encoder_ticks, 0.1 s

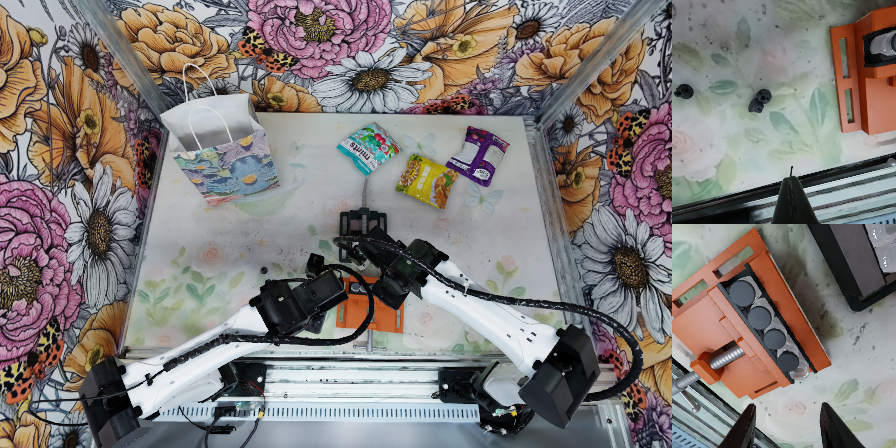R joints 48 97 76 -67 0 -8, 207 -76 112, 2 2 -100, 82 -57 1, 42. L joints -55 76 59 -65 -7 -40, 152 113 123, 17 -4 -98, -26 -97 0, 0. Camera 58 51 912, 35 0 -94, 4 -100 1
2592,3153,2917,1281,2044,1956,42,1422,2915,2715,1313,1974,1589,0

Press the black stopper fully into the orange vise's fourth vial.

2547,3029,2794,1344,2027,1912,42,1409,2995,2777,1317,1984,1574,0
